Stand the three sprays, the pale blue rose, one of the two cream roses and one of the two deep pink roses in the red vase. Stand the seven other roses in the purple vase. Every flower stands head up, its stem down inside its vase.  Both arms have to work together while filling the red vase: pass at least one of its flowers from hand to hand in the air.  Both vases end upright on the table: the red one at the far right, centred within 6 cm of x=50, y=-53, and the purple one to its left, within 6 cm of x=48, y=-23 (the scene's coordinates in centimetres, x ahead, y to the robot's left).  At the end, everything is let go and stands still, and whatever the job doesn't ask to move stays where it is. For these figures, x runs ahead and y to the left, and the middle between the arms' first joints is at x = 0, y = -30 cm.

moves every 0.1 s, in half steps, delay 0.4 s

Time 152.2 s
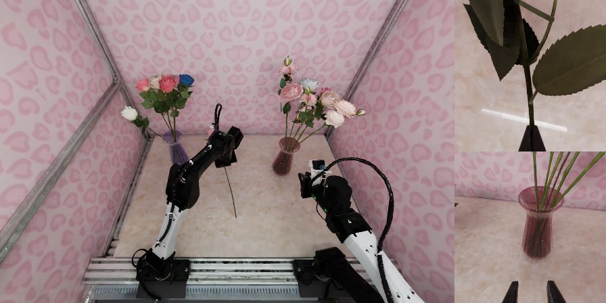C550 R574660357484537591598500517026 L493687391493595531597499524001

L426314524572514509500
L427310531573514507500
L422308538573512507500
L427308537573510507500
L432308530570510507500
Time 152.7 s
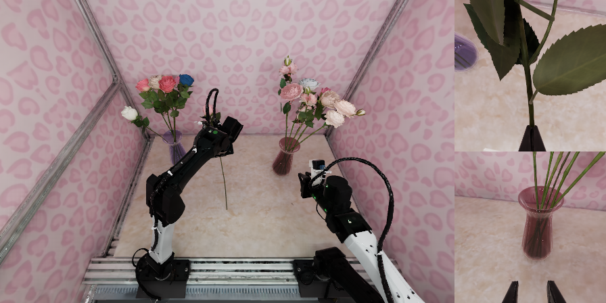C550 R574660357484537591598500517026 L486658389490579561599500517001

L434306523569510506500
L436300516569510506500
L438298509569510506500
L443294503568512504500
L446292497568512504500
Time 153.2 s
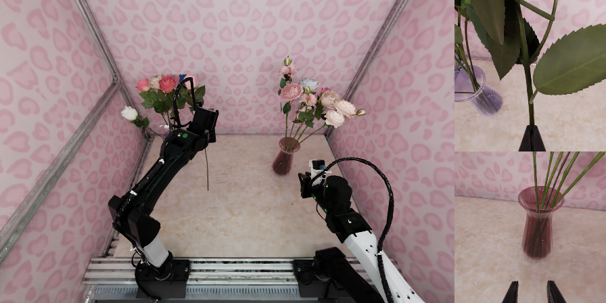C550 R574660357484537591598500517026 L471632393491554583599498512001

L440292505571514504500
L434284507576514505500
L423328535565514504500
L419370558552514504500
L426418581538516502500
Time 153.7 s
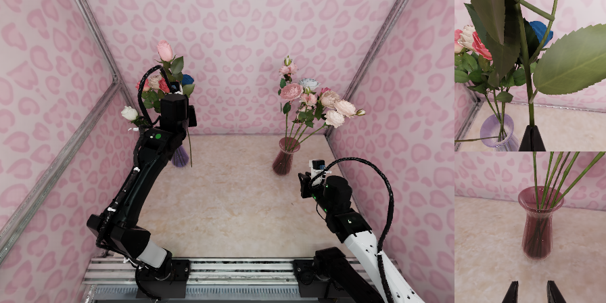C550 R574660357484537591598500517026 L456606396490527596599499511001

L439460596527518504500
L463486582521518506500
L478484559522518505500
L499456524528516506500
L511438504529514504500
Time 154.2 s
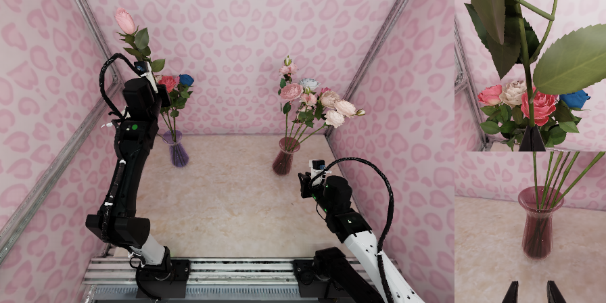C550 R574660357484537591598500517026 L432591410488506599599496512001

L517438499527512504500
L513440497525508505500
L510444497522508505500
L510448497521506506500
L507452496519506505500
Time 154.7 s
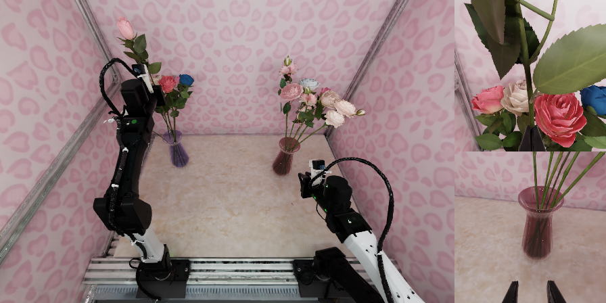C550 R574660357484537591598500517026 L428597417492506599600496508001

L505460496515504503500
L502468496513502503500
L499480496507500502500
L497486497
L497492497
